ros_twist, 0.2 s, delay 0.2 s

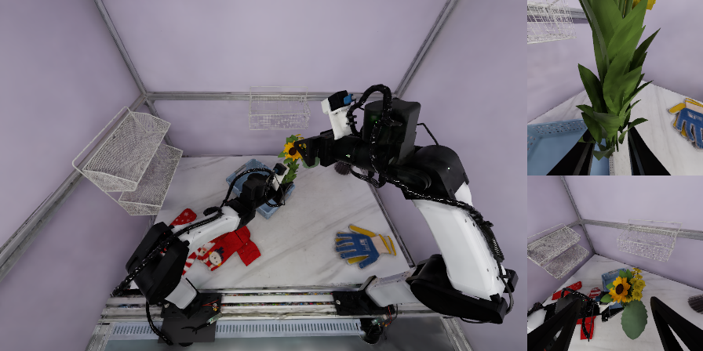R 315 -76 489, 76 52 -38, 52 -84 -11, 91. L 373 -41 241, 64 -74 -21, -76 -65 -4, 35. Camera -55 56 795, 63 -1 -77, -1 -100 1

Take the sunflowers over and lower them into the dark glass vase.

right_twist: {linear: {x: 0.000, y: -0.002, z: -0.001}, angular: {x: 0.00, y: 0.00, z: 0.00}}
right_gripper: {position: 0.091}
left_twist: {linear: {x: 0.001, y: -0.007, z: -0.017}, angular: {x: 0.07, y: 0.05, z: -0.01}}
left_gripper: {position: 0.000}
